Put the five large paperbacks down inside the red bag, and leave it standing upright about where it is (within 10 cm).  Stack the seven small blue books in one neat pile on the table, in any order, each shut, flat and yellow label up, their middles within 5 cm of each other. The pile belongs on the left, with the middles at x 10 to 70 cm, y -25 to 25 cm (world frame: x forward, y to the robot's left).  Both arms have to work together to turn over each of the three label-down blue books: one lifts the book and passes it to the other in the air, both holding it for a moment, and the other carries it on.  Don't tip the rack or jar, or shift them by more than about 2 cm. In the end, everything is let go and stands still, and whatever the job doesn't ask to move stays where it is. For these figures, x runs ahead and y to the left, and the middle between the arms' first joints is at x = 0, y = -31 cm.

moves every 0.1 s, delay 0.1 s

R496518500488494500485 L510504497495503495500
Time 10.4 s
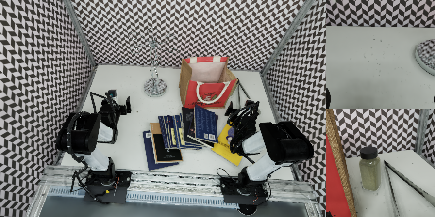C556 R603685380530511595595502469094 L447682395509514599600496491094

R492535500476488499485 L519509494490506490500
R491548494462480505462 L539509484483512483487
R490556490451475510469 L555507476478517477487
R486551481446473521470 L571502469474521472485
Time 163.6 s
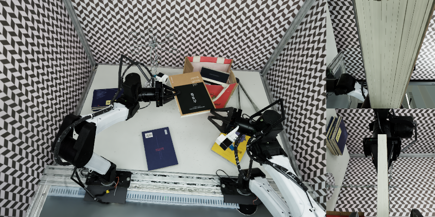C556 R548639343409497541502400498045 L521639367600496505496400503012

hold
hold
R499498503501501500500
R497496506503502500500
R492495510503502500500
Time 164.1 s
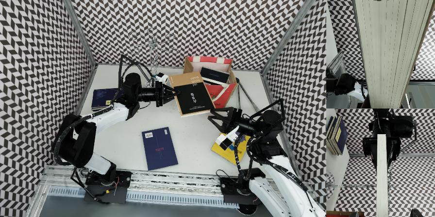C556 R548639343409497542503400498045 L521639367600496505496400503012

R487494514503502500500
R484495516502501500487
R484493516503501500487
R488490513504501500470
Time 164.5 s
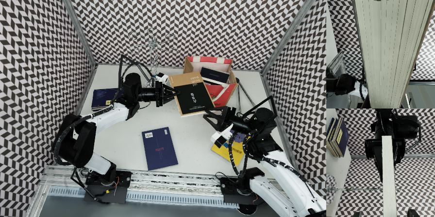C556 R543642347409499541502400502033 L521639367600496505496400503012

R492488509505500500477
R496490505504500500479
R497494503503500499488 L500499498
R498494502503500499488 L500499497501501500514
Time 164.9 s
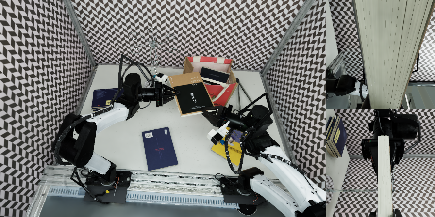C556 R541640348409498541502400500012 L521640367600497506497400504012

R498494502503500499488 L500499497501501500507
R498494502 L495502493500502501533
R499492501504500499490 L490505489498503502525
R500494500500499500490 L477507489498503502515
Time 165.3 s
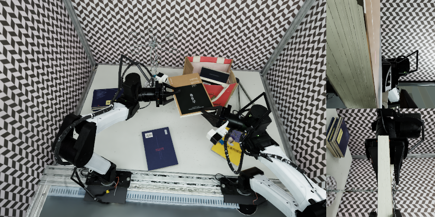C556 R541643349409501541501400503012 L520639367600497505496400503046

R501496498496498500490 L465510489499504503500
R506492502488498500490 L461521494497499506493
R511490505480497500490 L464533496494495509493
R521474515470498501490 L484555496491492517485
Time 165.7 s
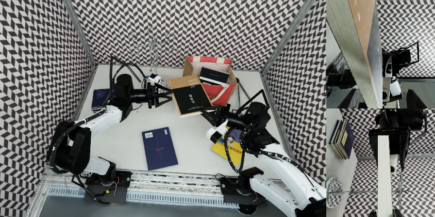C556 R542642351409506541500401513012 L510641365600499507499400502040

R527460519463499503490 L500574497487490524489
R531445524459500507490 L515592494486491534484
R531441523457500510490 L521603487487492542489
R531442523454500514490 L521608484490497549485
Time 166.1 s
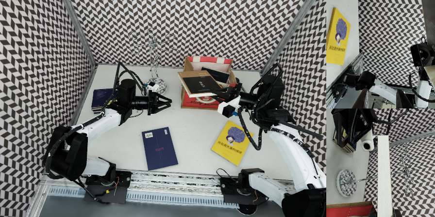C556 R553625365412517545505410544012 L515659362597522512521403510019

R530443522452500518490 L518603484495501554490
R532448526452502522490 L516590488501506553487
R534452529453503526490 L515581488504509551492
R533472530458503525490 L510564491503509541500
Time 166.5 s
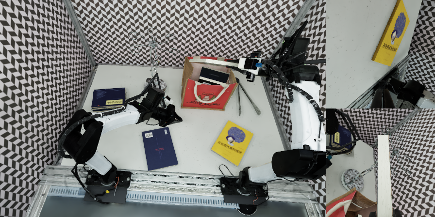C556 R566606380414523546521434572012 L529684357578562506562422507000

R531490531464503524490 L506550493502507532500
R517513519475502517490 L496533496500503521500
R507524509486501511490 L491521497498501513500
R499537506490500505490 L487516497497500509500
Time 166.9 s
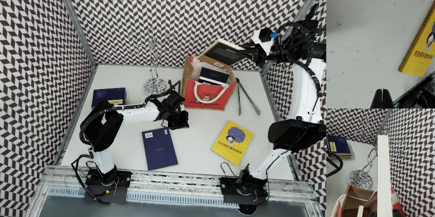C556 R575612392415525546535462585013 L535692356565576504576435500000

R498544510493501501490 L488514496496500508500
R494544515493502498490 L488514496496500507500
R491545517492502496490 L488514496496500507500
R490541519491502495490 L488514496496501507500
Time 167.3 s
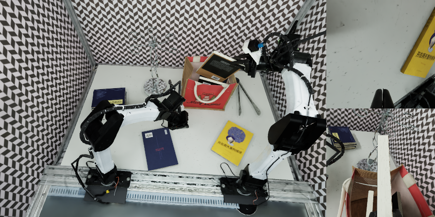C556 R574630396418534546537471588013 L535693356565576505576435500000

R490544523490502495490 L489514496496501507500
R491553524487503494490 L490513496497500507500
R492557523486504493490 L492509497497500505500
R493557520487504492490 L495504498499500503500
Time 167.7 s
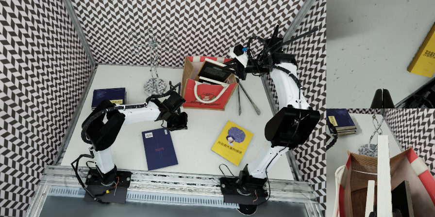C556 R571644402423547543537479590013 L533696355561579502579439501000

R493554518489503492490 L497502500
R494545514494501494490
R495537511497500495490
R497522508501499498514
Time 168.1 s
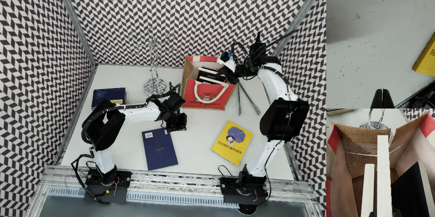C556 R568659406428558539537485592012 L532696354560580501580440501000

R499513506503498500505
R500507504503498501518
R499510499498498502511
R499512496496499503508
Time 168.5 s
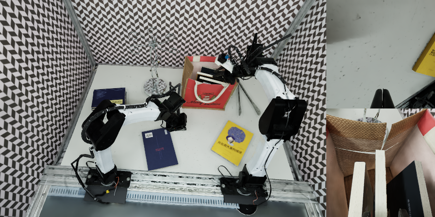C556 R568659409429557542536478591031 L532696354560580501580440501000

R499512495495499503500
R499513495494499503500
R499512494494499503500
R499512495494499503500
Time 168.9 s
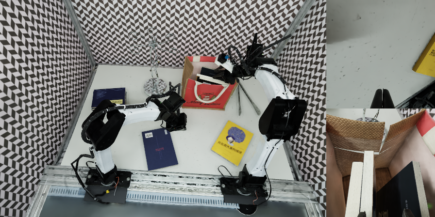C556 R568660409429557542536478591031 L532696354560580501580440501000

R499510495495499503500
R499505496496499502500
R499503496497500502500
R499503497497500501500
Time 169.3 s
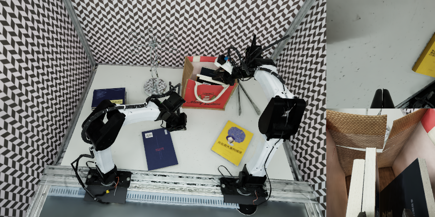C556 R568662408428557540536481591031 L532696354560580502580440501000

R499502497
R500502498
R500502498
R500502499
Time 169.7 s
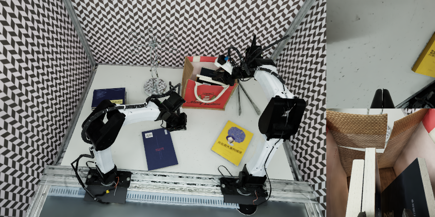C556 R568662407428557539535482592031 L532696355560580502580440501000

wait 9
R502490498499500503500 L501506500500500499500
R504480495497500507500 L503512501501500498500
R505456491497501512500 L503522501
R506434487499501515500 L502531500500498499500
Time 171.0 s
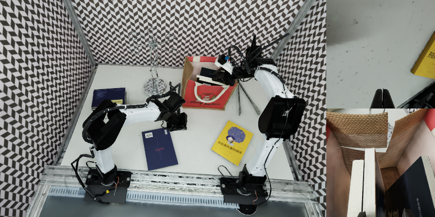C556 R568661406426557536537489592031 L533698355561579503579439500000

R512425485496508515515 L503534499499498500500
R516428483490514514515 L504532498498497500500
R519448471477524513527 L512519501500498499500
R521460460468532511520 L517509503501498498500
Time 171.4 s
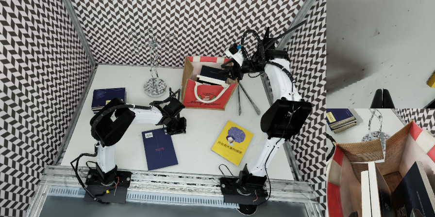C556 R574647402425553539550508586055 L533709356560580502580440503000

R523467452464538509529 L517503501501500498500
R526472450463542507520 L517500498
R529484453464545506510 L512499497500501499500
R530496455465548506500 L507501495500502500500
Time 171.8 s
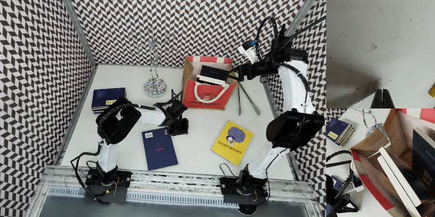C556 R580640386435564542575542552084 L537711356560580503580440502000

R532512459467550506500 L504500496
R533521462471551506500 L503500496
R534529462473553505500 L503499496
R535531464475553504500 L503499496
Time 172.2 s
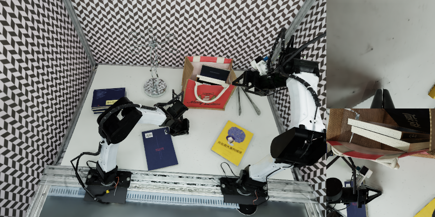C556 R586649369450578539581557490084 L537711356560580503580440502000

R536530465477554503500 L503499496
R536531466478555502500 L503499496
R537532466480556501500 L503499496
R536533465481556500500 L502500498
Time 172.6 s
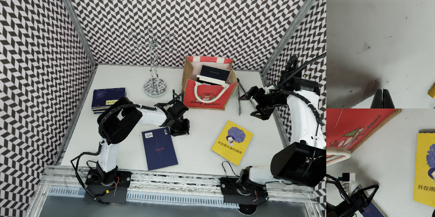C556 R593663354465588531557547432084 L538711355560580502580440501000

R538533466482557498500
R538534466483557497500
R539535466484557495500 L499501499
R540536465485557493500
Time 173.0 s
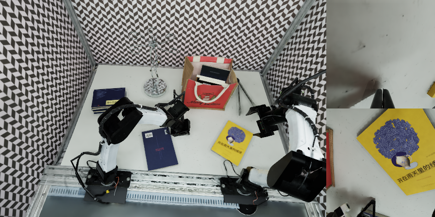C556 R599676341477595520509523403084 L538711355560580502580440501000

R541538467485556492500
R542541468486554491500
R539541475489546490500
R535541482493537488500
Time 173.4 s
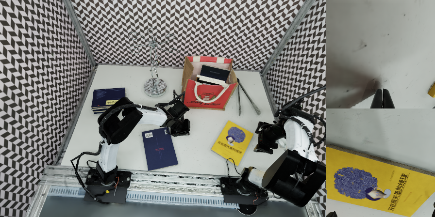C556 R608692329485599507457500410084 L538711355560580502580440501000

R526539494497523489500
R520537502501513489500
R514529509504507490500
R510523513505504491500
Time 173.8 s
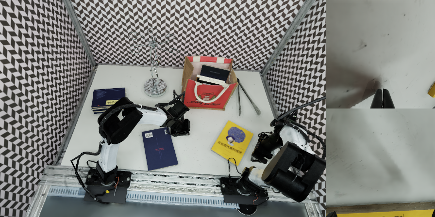C556 R609706325487599500440492420084 L538711355560580502580440501000

R507513516505502492500
R504508518504501492500
R502504517504500492500
R502504515504500493500
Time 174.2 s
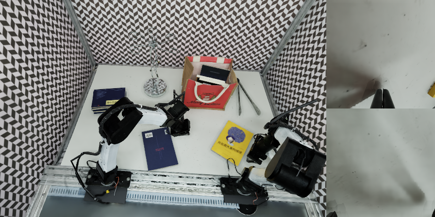C556 R607711328488599500440493421084 L538711355560580502580440501000

R504504512504500493500
R506503510504499494500
R507501508504498494500
R508499507504498494500
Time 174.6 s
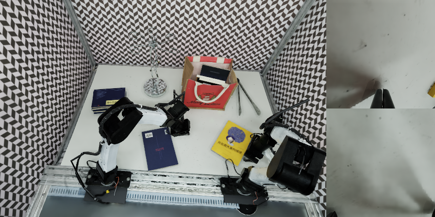C556 R606713328488599500439493421084 L538711355560580502580440501000

R508499507504498494500
R508499507504498494500
R508499507503498494500
R508499507504498494500
R508499507503498494500
R507499506503499495500
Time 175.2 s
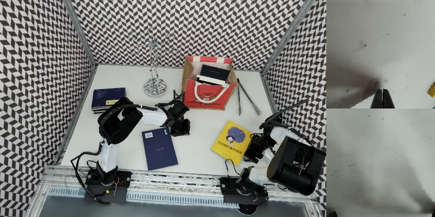C556 R607713329490600501440495420084 L538711355560580502580440501000

R505498504502499497500
R502498501
hold
hold
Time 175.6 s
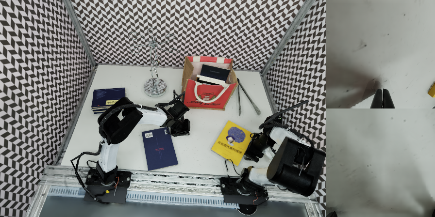C556 R608713331494600504440499420084 L538711355560580502580440501000

hold
hold
hold
hold
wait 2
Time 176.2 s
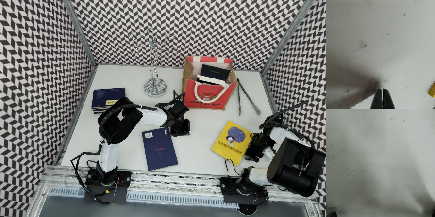C556 R608713330493600503441499419084 L538711355560580502580440501000

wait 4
R500498506502501500500
R499496510
R496495516504500500500
R493495522506498501500
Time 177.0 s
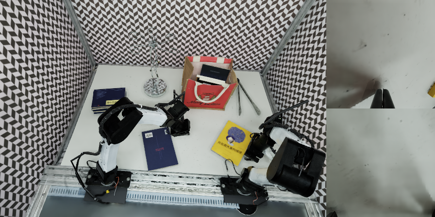C556 R607712331493600503441499419084 L538711355560580502580440501000

R487497527505494501500
R482499531505491502500
R476500535504485502500
R472501537503481502500
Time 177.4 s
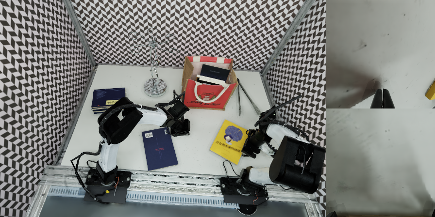C556 R603712337494600504451500413084 L538711355560580502580440501000

R467500538503479502500
R463500537503478502500
R460500534503477503500
R458500531502477503500
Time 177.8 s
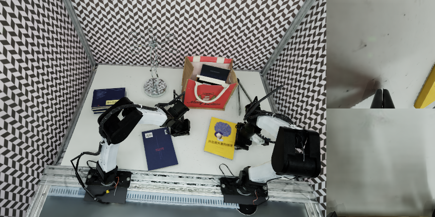C556 R592712345493600502473501404084 L538711355560580502580440501000

R459501525500478503500
R459501519499480503500
R468502512498485502500
R476503506498489501500
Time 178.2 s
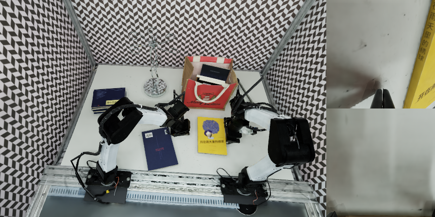C556 R581712351493600501495500400084 L538711355560580502580440501000

R488504502498495500500
R495505499498499500500
R497505499
R497505499
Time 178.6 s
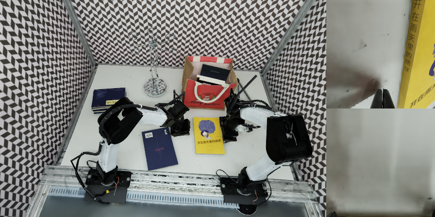C556 R579712352493600500498500400084 L538711355560580502580440501000

R497505499
R497505499
R497505499
R497504500
R497502500
R497500501
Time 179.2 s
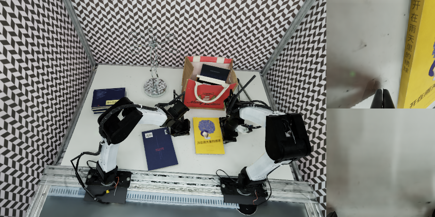C556 R579713351494600498498498400084 L538711355560580502580440501000

R497500501
R498500501
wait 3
R500498500 L501500500
R500497499 L502501500500499500500
R501498495 L507502499
R502499492499500500500 L511503499
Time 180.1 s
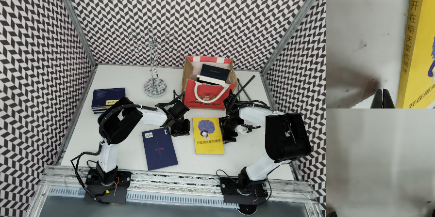C556 R578713351493600498498498400084 L538711355560580502580440501000

R500499493 L514504499
R498497495500500501500 L516504500
R494496498501499503500 L514502501
R490495501501499505500 L512501501500500499500
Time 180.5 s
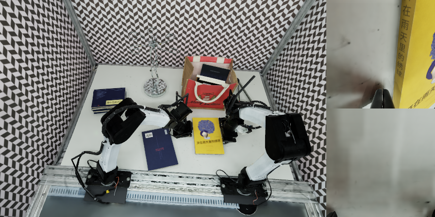C556 R578713351493600498498498400084 L542712353560580501580440501000

R486495501501498507500 L508495501500500497500
R485494502502498508500 L506489502500500494500
R487495499501499508500 L515475503502502487514
R488496496501499509500 L525461504503504479505
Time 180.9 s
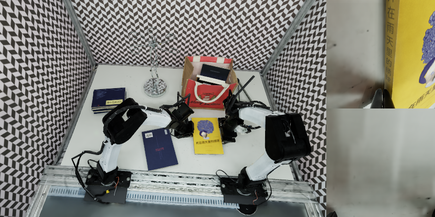C556 R577713351492600498498498400084 L543712353560580501580440502002

R489496496501499509500 L532446504505506470506
R490496496501499509500 L540434502506508462500
R493496496500499508500 L537430502506507457512
R494497496500499507500 L536427501506507453510
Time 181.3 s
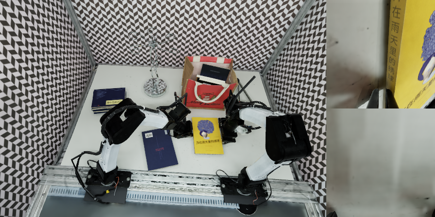C556 R578713350491600499498498400084 L542710353569573501572431504009

R496497497501499506500 L534435500505507454516
R497498498501499506500 L532442499505506456511
R499500499501499505500 L534446496504507459512
R500502500501499504500 L533452493503507463507
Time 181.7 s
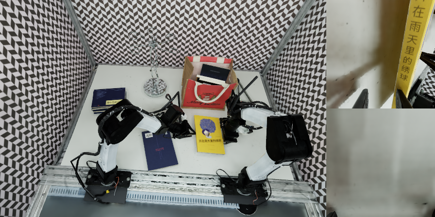C556 R580713350491600499498498400084 L544705353586552502551415507027

R500504499500499503500 L535455495503506468507
R498505497499499503500 L534458496503505472500
R497504497499499503500 L533464497503503478505
R497502497499499503500 L531473499502501482500
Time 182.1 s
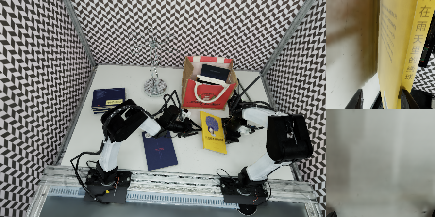C556 R582713351494600499497499400084 L552695353596528501528404505035

R496500498499498503500 L528476499501500487515
R497499499499498503500 L523479498499500492514
R497499499 L517480499501500496516
R499499499500499502500 L515478501504501498509
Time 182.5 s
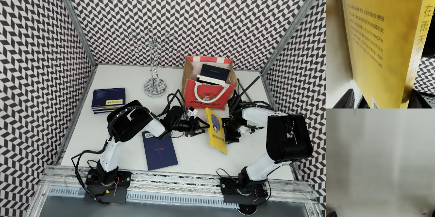C556 R582713351493600499497499400084 L559689352598519500519402505054

L510488502504500507500
R501499500 L508491501504501512500
R502499499 L504494499505502521488
R502499499500499500500 L501495498506502527488
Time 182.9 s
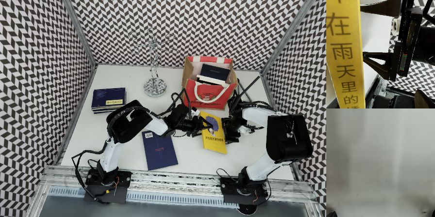C556 R582713351493600499498499400084 L561692352594534500533406507053

R502499499 L502498498506503528480
R503499499 L502503499505503527486
R503499498 L500503501505502519475
R503499497499499499500 L500502502505502512482
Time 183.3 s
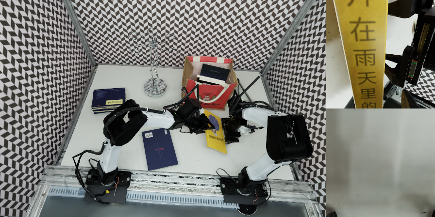C556 R581713351492600499499499400084 L564691352583556500556417503026

R507491496 L495503504504501505475
R511482496500498499500 L493499506503501500484
R517469495500496501500 L495494505503502497490
R523460497502493501500 L492496501501502499490
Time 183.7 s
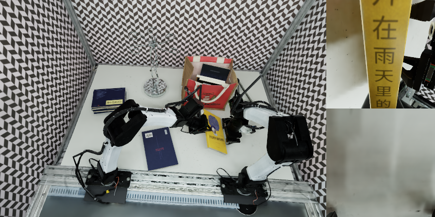C556 R583710350491600498500498400084 L562694352579561500561421503012

R520455495506484503494 L490487500500502499490
R512456490509474504494 L488478499500503498490
R496455488518460505489 L486458504500502491490
R483453490526449505492 L487439509501501482490
